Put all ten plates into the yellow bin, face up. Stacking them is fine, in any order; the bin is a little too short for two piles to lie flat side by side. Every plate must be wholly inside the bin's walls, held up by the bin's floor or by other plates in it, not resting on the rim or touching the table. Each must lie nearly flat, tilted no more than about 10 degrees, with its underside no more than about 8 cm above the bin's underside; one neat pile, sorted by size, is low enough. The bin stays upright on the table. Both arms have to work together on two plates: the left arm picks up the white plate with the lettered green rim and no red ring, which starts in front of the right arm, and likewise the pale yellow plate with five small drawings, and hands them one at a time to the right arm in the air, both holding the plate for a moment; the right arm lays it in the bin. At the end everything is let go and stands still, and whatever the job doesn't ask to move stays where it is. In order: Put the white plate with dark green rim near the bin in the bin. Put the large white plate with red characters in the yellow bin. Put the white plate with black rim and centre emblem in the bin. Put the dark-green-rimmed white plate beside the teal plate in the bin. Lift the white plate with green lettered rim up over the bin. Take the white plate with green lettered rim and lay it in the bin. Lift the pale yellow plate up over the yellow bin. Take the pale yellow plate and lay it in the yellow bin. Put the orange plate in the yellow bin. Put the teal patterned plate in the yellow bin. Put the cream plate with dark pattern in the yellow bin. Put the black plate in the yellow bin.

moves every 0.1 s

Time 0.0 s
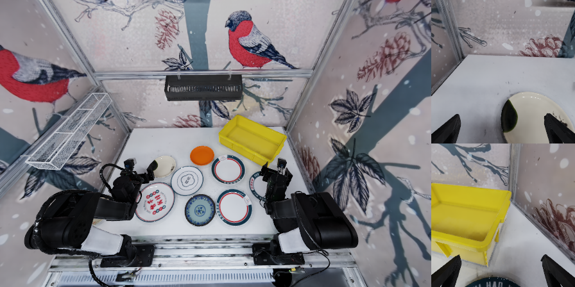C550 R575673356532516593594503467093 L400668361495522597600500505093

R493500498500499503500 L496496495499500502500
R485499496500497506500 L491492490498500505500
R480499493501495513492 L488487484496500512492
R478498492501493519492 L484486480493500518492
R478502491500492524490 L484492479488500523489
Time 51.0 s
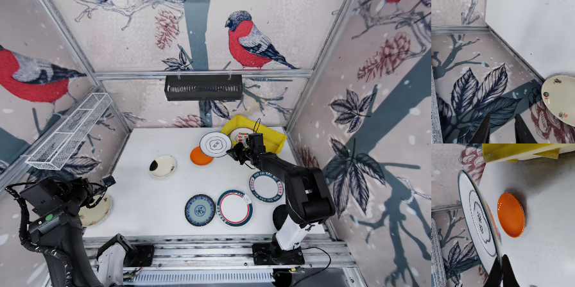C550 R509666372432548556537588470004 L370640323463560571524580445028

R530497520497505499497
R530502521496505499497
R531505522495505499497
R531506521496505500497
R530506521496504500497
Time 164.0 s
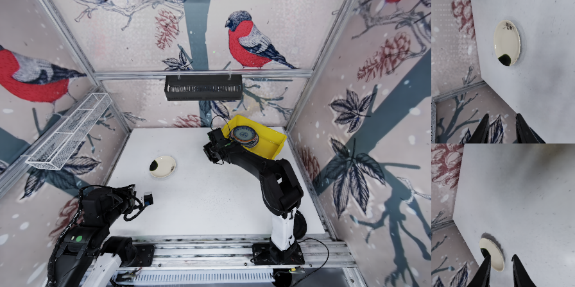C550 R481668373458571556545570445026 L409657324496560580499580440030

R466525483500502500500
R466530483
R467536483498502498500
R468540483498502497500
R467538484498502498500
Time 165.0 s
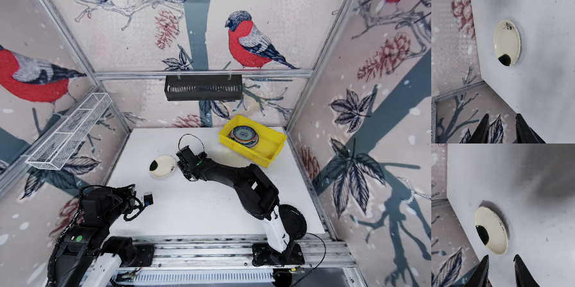C550 R449677357452568555546573450031 L409657324496560580499580440030

R471528488500503498500
R477528491499503498500
R482526494499503498500
R487524496499504498500
R490525496499504497500
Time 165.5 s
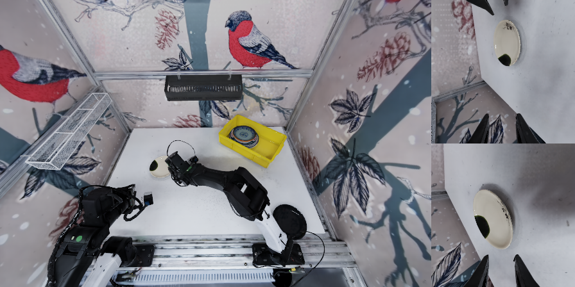C550 R438680352450567555545574450031 L409657324496560580499580440030

R492525496499503497500
R493525496499503496500
R495526497499503496500
R495525497499503496500
R496527496499503495500
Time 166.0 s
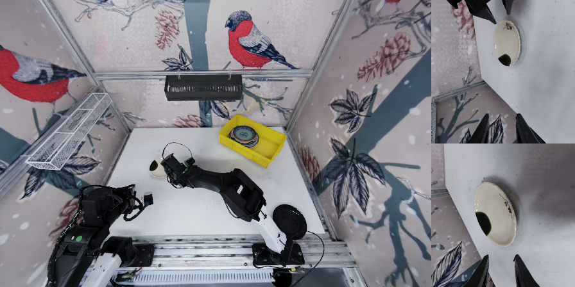C550 R434680351450566556544575451031 L409657324496560580499580440030

R496527496499502495500
R499527497498502495500
R502527498498502495500
R504526499498503495500
R504526499498503495500
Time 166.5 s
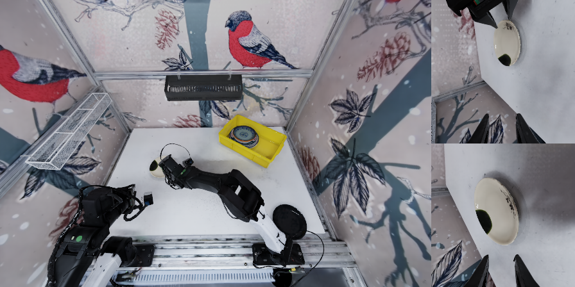C550 R432680350450565556543576451031 L409657324496560580499580440030

R504526499498502495500
R504526499498502495500
R504523498498502495500
R503515498499501497500
R502505499
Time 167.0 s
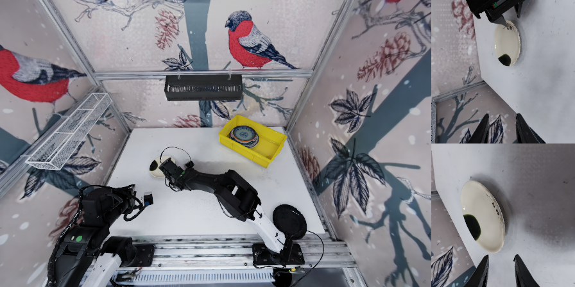C550 R433687350454569556546573449031 L409657324496560580499580440030

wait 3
R496507505
R492515511
R488520514
R487521516
R487516514
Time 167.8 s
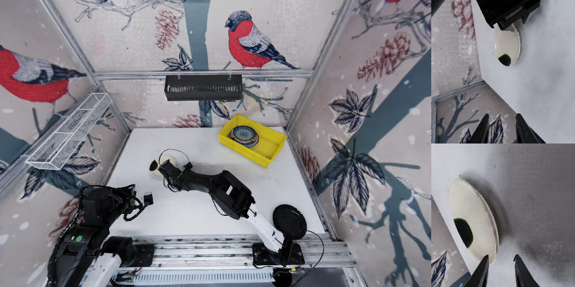C550 R430694351455570556547572448031 L409657324496560580499580440030

R487509516
R489504515
R491503512
R496502507
R498502504
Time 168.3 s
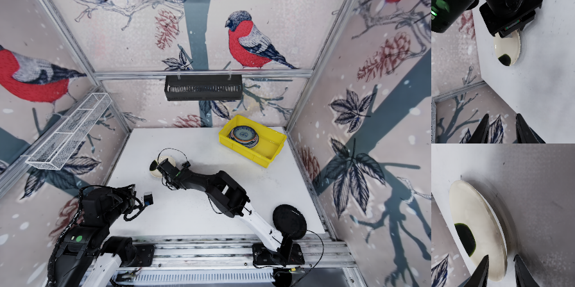C550 R426696355454568557545573449031 L409657324496560580499580440030

R500503502499498499482
R500504502499498499482
R500504502499498499477
R500504502500498499487
R500503502
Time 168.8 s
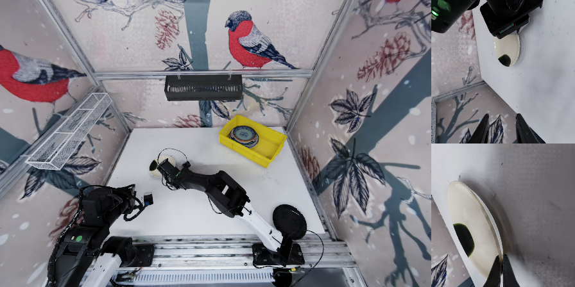C550 R426696355454568557545573449004 L409657324496560580499580440030

R500503502
R499503502
R500496501
R500488500500499501497
R501474499501500502497
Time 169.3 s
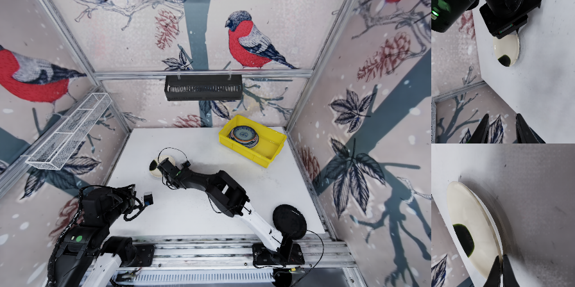C550 R426697356453568556546573450004 L409657324496560580499580440030

R501461499
R501452499
R501445499502500503497
R499447500503500504497
R497449501504500506497
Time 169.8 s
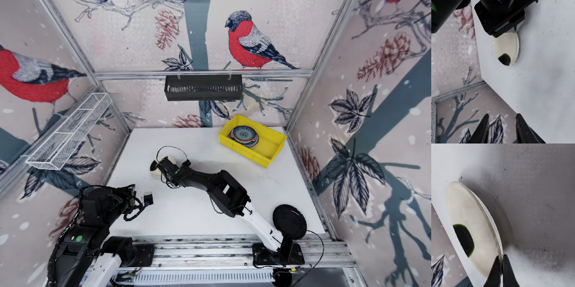C550 R428694355456571555549570448004 L409657324496560580499580440030

R495453503505500507497
R494456503505500507497
R494457503505500507497
R494457503505501508497
R494459503505501507497
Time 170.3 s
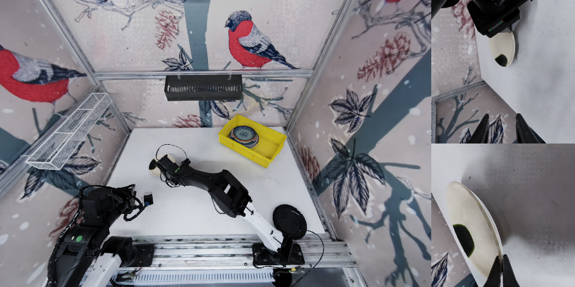C550 R427689355455570555548571449004 L409657324496560580499580440030

R495468503504501506497
R497482503502501504497
R498497502
R499505501
R500506501
R500506501
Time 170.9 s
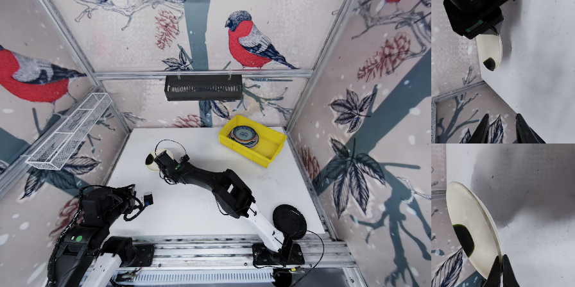C550 R426681356452566557544575451004 L409657324496560580499580440030

R500506501
R500506500
R500506501
R500506500
R500506500
R501506500
R501506500
R501506500
R500506500
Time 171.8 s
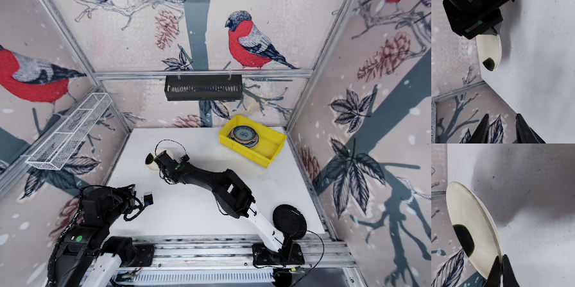C550 R426681356452566558543575451004 L409657324496560580499580440030

R500505500
R500504500
hold
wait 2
R514495505
R527491511
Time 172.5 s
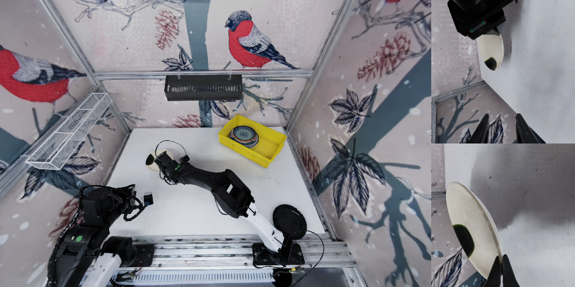C550 R427684357453567558544575450004 L409657324496560580499580440030

R531490511500500499497
R537479515500500500497
R535465516501500503497
R535460512502498503497
R536461512502498504497
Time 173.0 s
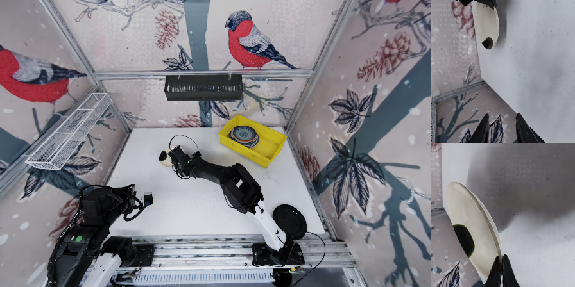C550 R441684364458570558544572446004 L409657324496560580499580440030

R537466511502498503497
R538471511501498503497
R538473511501498502497
R537473510501498502497
R537472509501498503497
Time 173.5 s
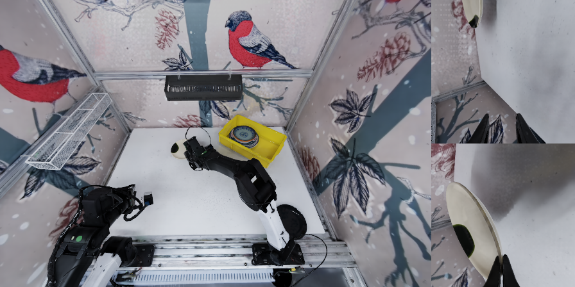C550 R459677373461569561542572445004 L409657324496560580499580440030

R537472508501498503497
R538473508501498502497
R538475508501498502497
R539478507
R539480505500497501497
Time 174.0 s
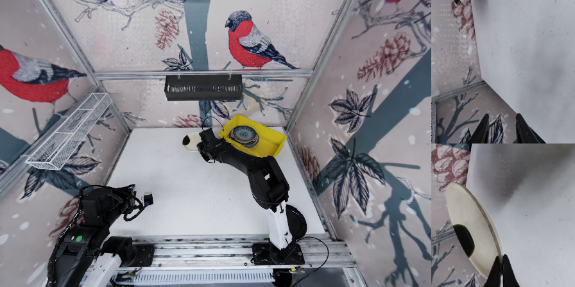C550 R475671381462568563538574444004 L409657324496560580499580440030

R539481505499497501497
R538482504499497501497
R538483504500497501497
R538483504500497501497
R538484504500497501497
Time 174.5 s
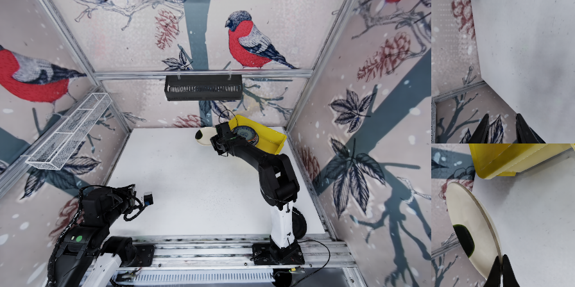C550 R492669389466568565536573442004 L409657324496560580499580440030

R538484504500497502497
R537484505500497502497
R536483505501497502497
R535482506501497502497
R533481508502496502497
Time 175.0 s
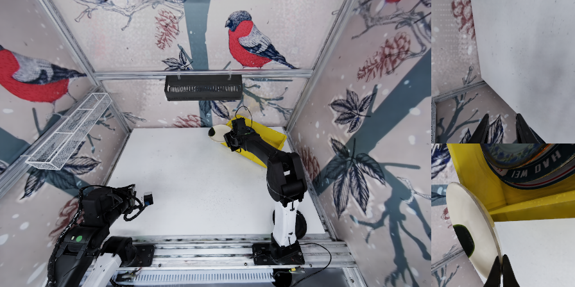C550 R508669395469570564534571439004 L409657324496560580499580440030

R533480510502496503497
R533482511502496503497
R532488510501496502497
R532495509500496502497
R531501509498496502497
